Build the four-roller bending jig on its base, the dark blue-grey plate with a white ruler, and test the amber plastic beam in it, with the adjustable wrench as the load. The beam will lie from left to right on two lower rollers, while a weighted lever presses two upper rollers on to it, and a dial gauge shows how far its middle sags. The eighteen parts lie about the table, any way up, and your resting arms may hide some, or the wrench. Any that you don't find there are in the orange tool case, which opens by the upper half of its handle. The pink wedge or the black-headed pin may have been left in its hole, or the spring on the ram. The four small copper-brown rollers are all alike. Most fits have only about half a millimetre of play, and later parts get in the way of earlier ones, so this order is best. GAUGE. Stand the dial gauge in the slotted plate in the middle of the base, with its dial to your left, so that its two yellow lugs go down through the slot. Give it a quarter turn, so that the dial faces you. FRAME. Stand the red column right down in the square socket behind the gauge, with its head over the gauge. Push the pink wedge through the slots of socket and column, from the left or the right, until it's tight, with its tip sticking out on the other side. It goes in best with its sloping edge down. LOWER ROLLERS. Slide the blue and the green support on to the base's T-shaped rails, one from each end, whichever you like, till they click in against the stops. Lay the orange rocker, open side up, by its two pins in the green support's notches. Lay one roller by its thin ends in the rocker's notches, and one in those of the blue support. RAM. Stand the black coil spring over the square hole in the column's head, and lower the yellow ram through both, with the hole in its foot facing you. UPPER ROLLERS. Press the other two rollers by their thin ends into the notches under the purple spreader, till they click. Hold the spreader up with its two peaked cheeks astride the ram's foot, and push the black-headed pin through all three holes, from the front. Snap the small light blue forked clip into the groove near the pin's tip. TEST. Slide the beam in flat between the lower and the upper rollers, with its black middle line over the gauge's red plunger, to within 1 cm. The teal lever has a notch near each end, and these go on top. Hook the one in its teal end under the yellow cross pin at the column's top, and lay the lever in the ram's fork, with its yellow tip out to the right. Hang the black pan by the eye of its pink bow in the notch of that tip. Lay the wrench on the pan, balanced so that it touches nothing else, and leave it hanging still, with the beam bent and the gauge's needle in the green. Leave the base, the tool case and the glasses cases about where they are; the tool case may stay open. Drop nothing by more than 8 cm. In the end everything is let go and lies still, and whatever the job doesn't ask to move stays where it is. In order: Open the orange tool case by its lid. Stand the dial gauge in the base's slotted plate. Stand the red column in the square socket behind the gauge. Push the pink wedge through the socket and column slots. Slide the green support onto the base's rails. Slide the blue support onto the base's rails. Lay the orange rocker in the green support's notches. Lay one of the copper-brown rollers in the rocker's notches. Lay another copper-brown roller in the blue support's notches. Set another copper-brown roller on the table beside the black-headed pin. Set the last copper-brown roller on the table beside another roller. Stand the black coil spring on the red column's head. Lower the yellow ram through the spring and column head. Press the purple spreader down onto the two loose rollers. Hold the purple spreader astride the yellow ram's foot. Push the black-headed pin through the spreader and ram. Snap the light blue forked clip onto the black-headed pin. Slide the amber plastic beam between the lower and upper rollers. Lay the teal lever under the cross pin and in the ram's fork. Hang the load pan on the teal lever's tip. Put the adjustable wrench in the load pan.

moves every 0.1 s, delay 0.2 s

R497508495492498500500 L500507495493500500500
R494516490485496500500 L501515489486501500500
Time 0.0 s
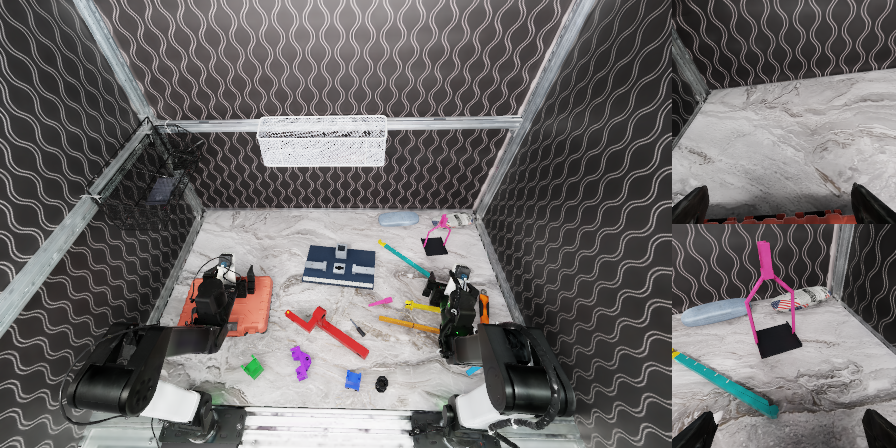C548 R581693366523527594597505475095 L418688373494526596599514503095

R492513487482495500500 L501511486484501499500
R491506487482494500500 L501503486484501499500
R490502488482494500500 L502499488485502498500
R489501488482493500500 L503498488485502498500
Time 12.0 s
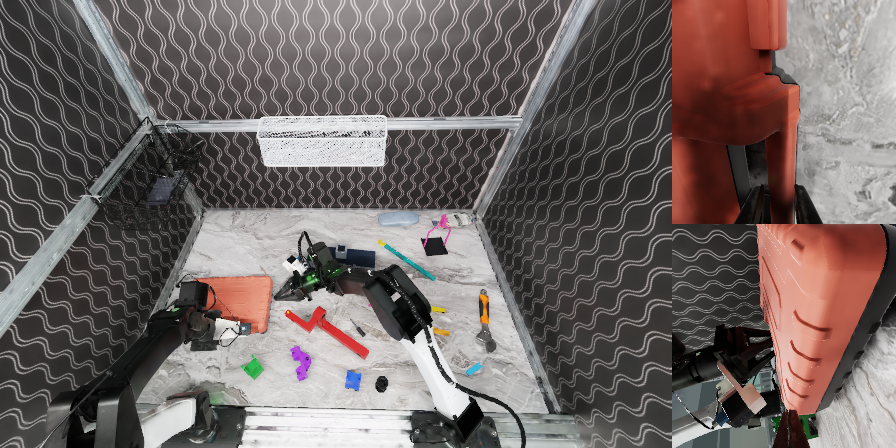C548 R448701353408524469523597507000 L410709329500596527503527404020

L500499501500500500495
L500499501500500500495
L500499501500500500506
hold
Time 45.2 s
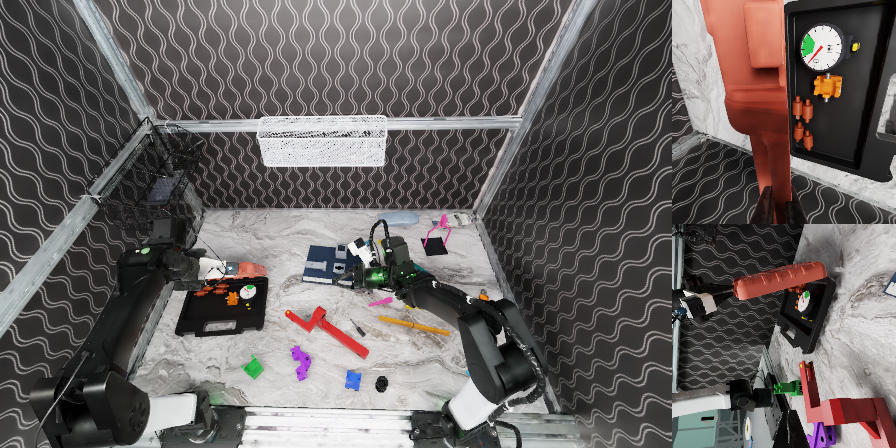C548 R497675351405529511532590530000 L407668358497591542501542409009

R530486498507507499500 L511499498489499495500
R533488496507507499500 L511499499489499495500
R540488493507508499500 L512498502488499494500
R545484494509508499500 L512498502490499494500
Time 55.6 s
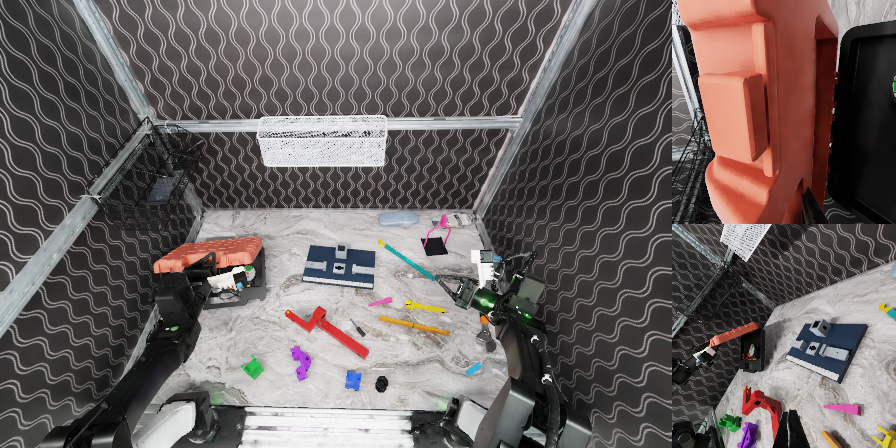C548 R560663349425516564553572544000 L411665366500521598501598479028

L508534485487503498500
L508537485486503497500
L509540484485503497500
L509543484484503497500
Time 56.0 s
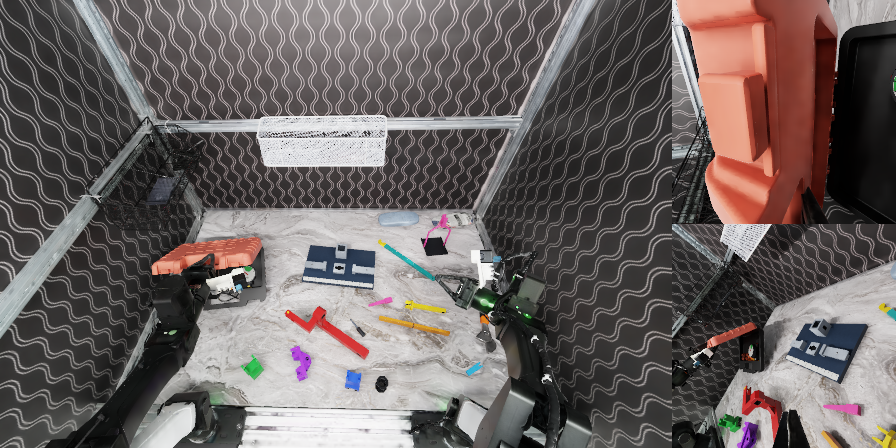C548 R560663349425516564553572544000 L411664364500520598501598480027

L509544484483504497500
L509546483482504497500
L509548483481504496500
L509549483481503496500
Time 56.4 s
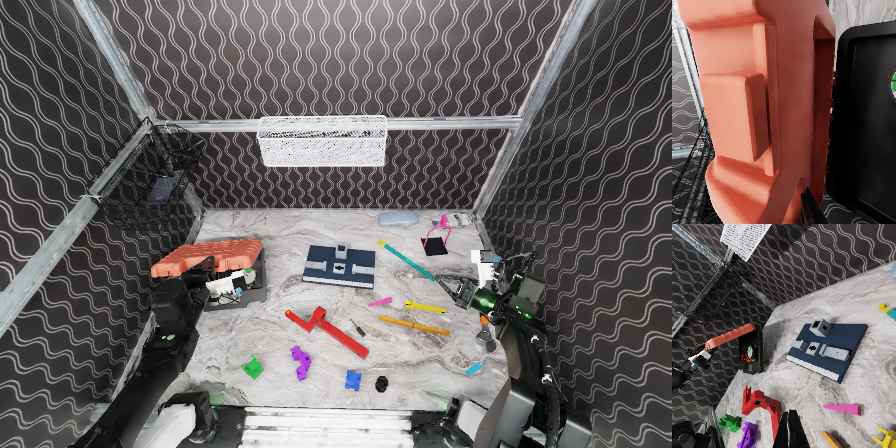C548 R560663349425516564553572544000 L412664361501520598501598480027

L509550483480503496500
L509551484480503496500
L508552484480503496500
L507553485480503497500
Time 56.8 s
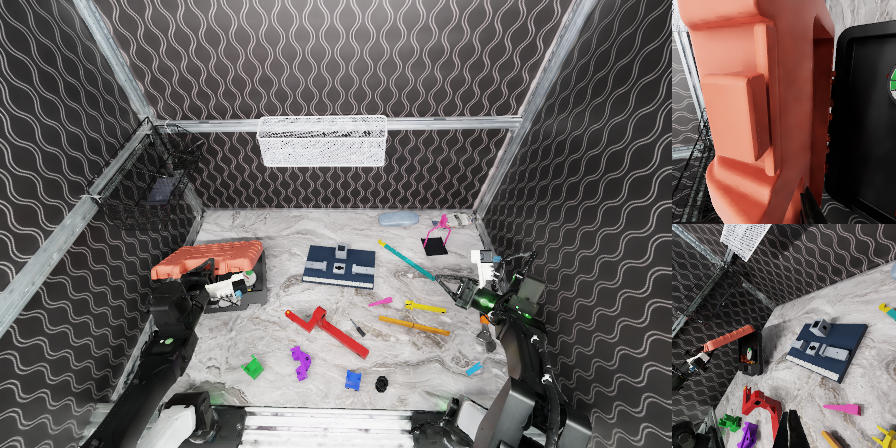C548 R560663349425516564553572544000 L413664359502522598501598478027

L507553485481503497500
L506554486480503497500
L506555486480503497500
L506554486480502497500
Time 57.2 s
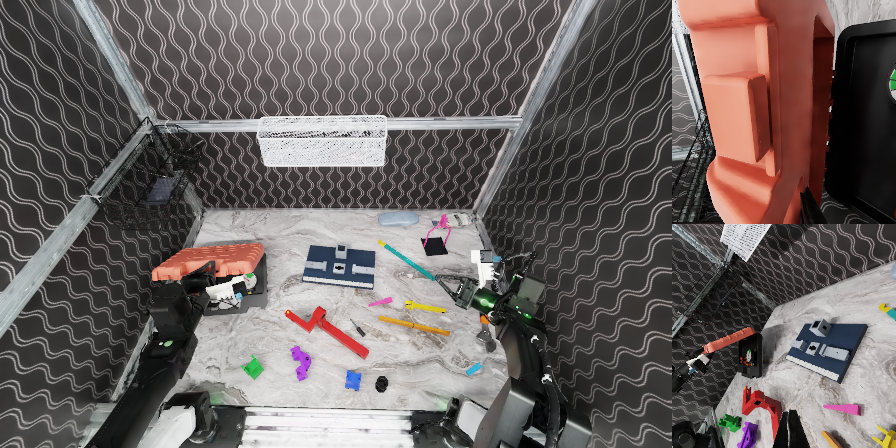C548 R560663349425516564553572544000 L413665358502523597501597477027

L506554486480502497500
L506552486481502497500
L505551486482502497500
L505550487483502497500
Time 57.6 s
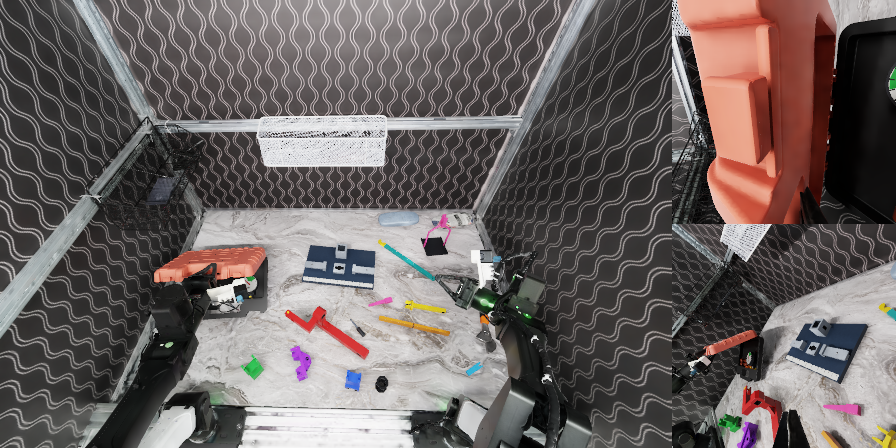C548 R560663349425516564553572544000 L413667358503525597501597475027

L505549488483502497500
L504547489484502497500
L504545490485502497500
L504544490485502497500
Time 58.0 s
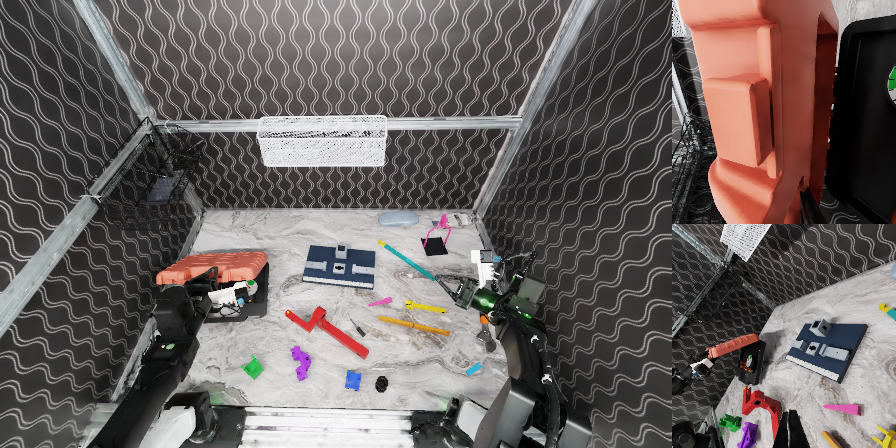C548 R560663349425516564553572544000 L413670357503527596501596473027

L505544490485502497500
L505542491486502497500
L504542491486502497500
L504541492486501497500
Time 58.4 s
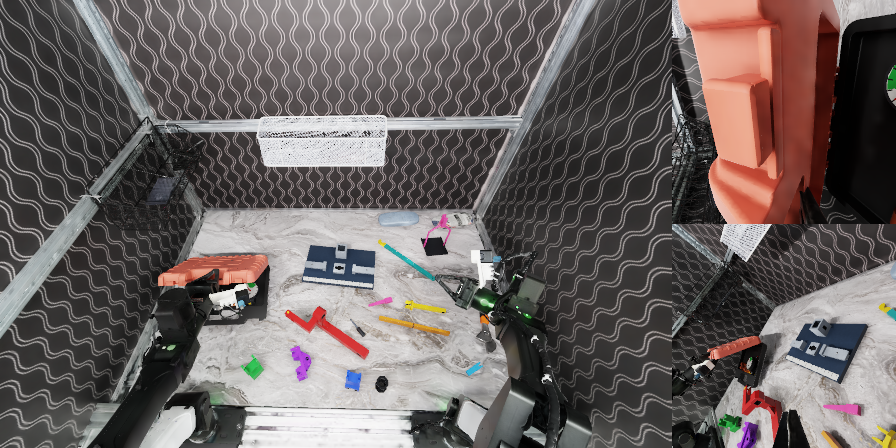C548 R560663349425516564553572544000 L413672356504529596500596471027

L504540492487501497500
L504537492487501497500
L503535492488501497500
L503534492488501497500
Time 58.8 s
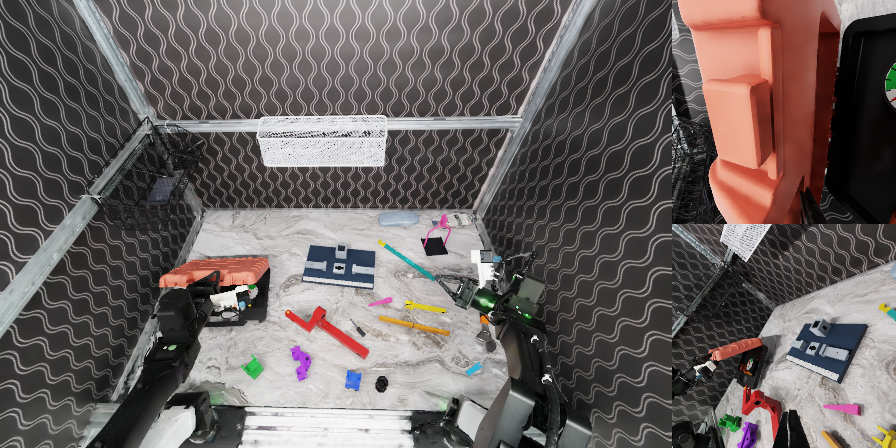C548 R560663349425516564553572544000 L414674356504531595500595469027

L504534492488501497500
L503532492489501497500
L503524493491501498500
L503515495494501498500
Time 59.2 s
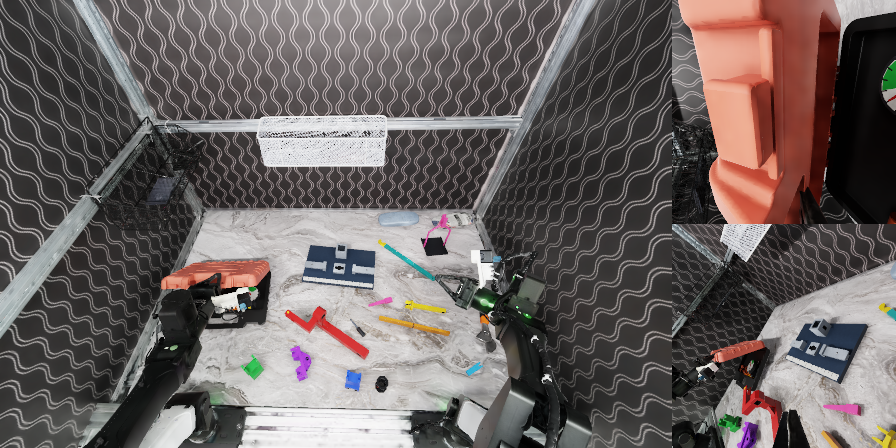C548 R560663349425516564553572544000 L414679355504535594501594465027

L502506498497500498500
L502506498497500498500
L502506498497500498500
L502506498497501499500
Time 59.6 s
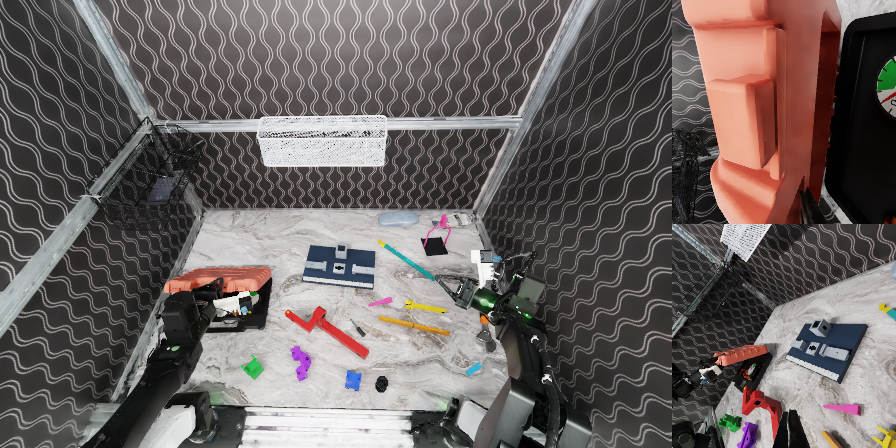C548 R561663349425516564553572544000 L414681355504537593501593463027

L502506498497501499500
L502506498497501499500
L501506498497501499500
L501506498497501499500
L501505498497501499500
L501505498497501499500
L501505498
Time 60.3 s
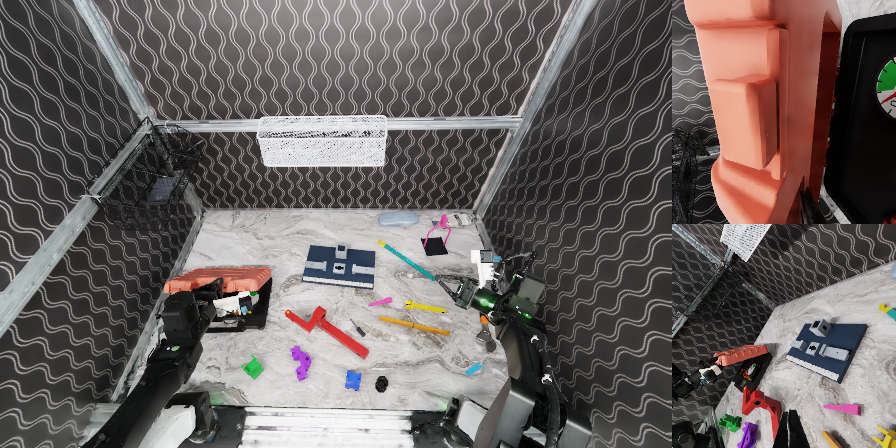C548 R561663349425516564553572544000 L414681355505538593502593462026

L501503499
L500502499
L498501500
L497500500
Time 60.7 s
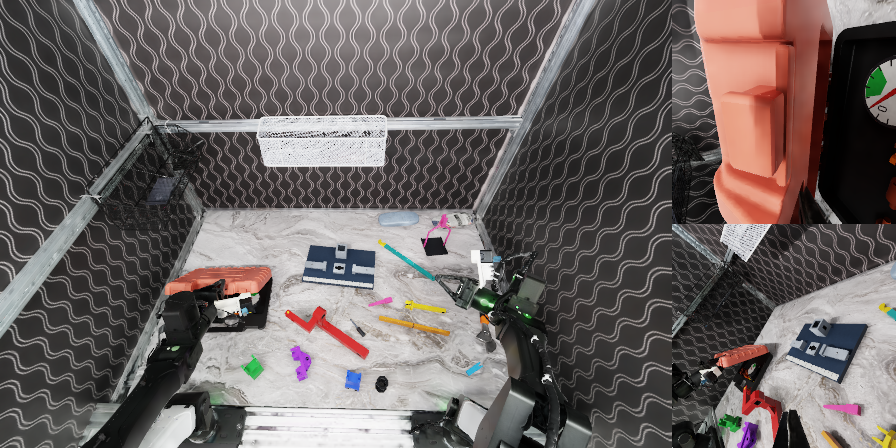C548 R561663349425516564553572544000 L415682354507540591503592460026

L497499501
L497499501
L497499501
L495501500498497502500
L494502499496496503500
L492501500493495504500
L490499500492495504500
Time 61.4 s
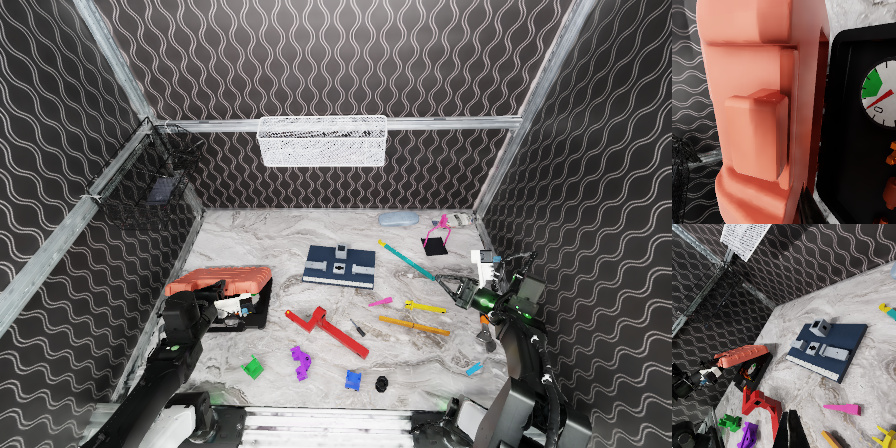C548 R561663349425516564553572544000 L415683354507542590503591458026

L489495502492495505500
L487491503493495505500
L488487506495496504500
L489484507497497504500
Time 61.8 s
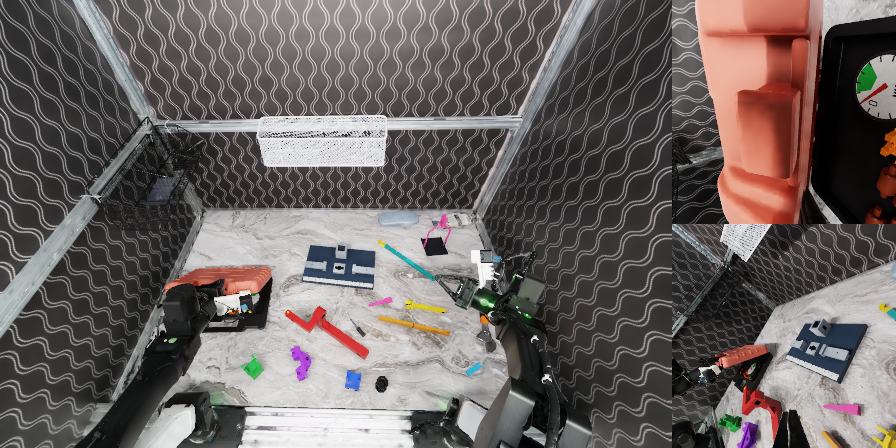C548 R561663349425516564553572544000 L414680355504550587502587450026

L489487507497498503500
L489487507498498502500
L489486509
L491485510
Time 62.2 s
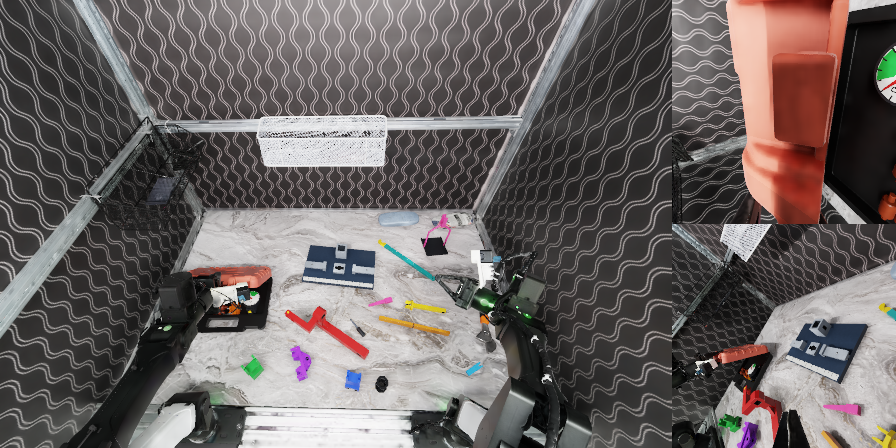C548 R561663349425516564553572544000 L412676357502552585501585448026

L492486510
L492486510
L493488508
L494490507502499502500
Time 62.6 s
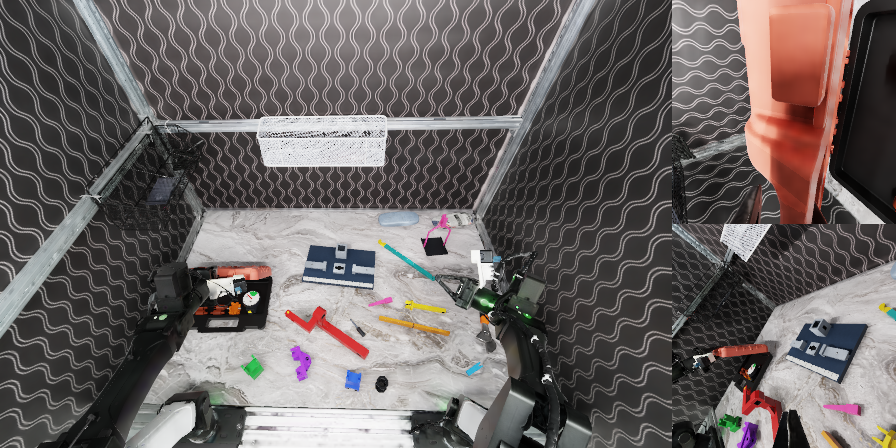C548 R561663349425516564553572544000 L410672361501553585502585447026

L495493504502500502500
L496495503
L496495502
L496495502
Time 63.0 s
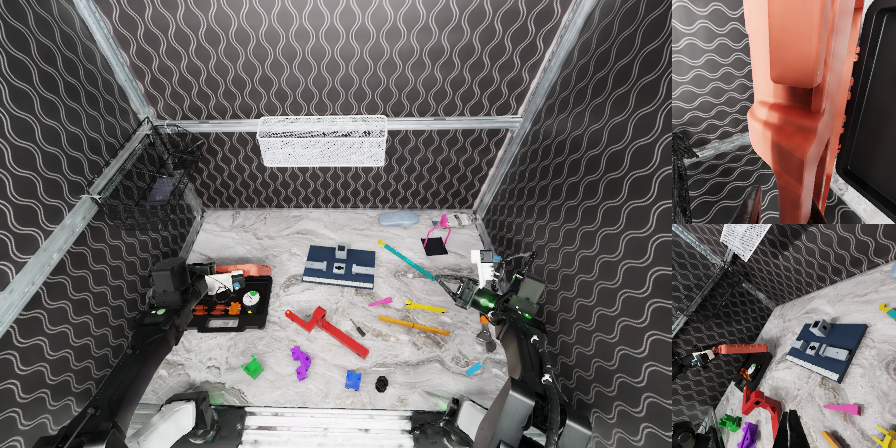C548 R561663349425516564553572544000 L410672362501553585502585447026

L496495502
L496495502
L496495502
L497496502
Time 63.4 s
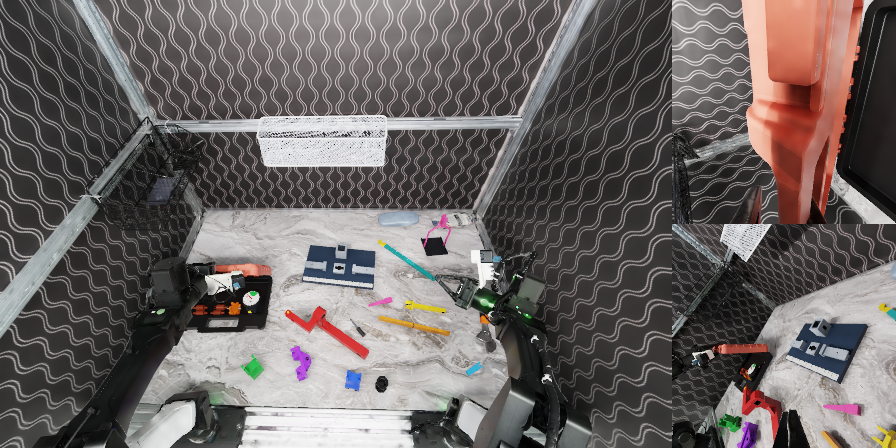C548 R561663349425516564553572544000 L409671362501553585501585447026

L498497501
L499498501
L499498501
L499498501
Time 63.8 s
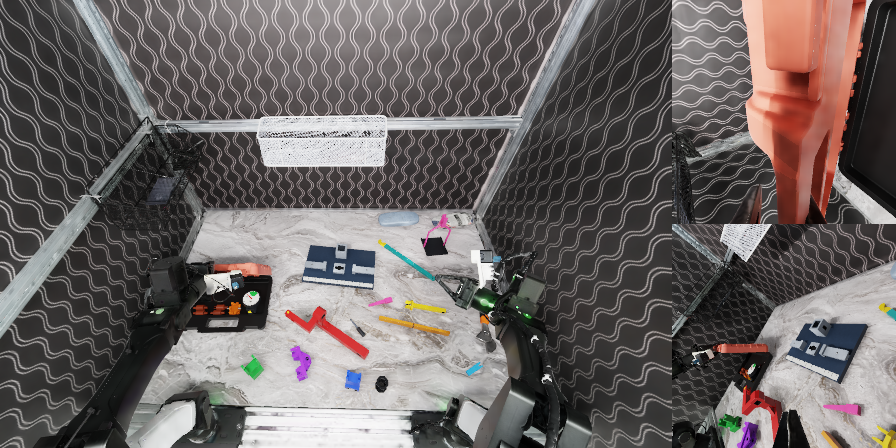C548 R561663349425516564553572544000 L409671362500552585500585448026

L499498501
L500498501
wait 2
L500496503503499500500
L500493506505499500500
L500491509507500500500
L500490512509500500500
L500491513509500500500
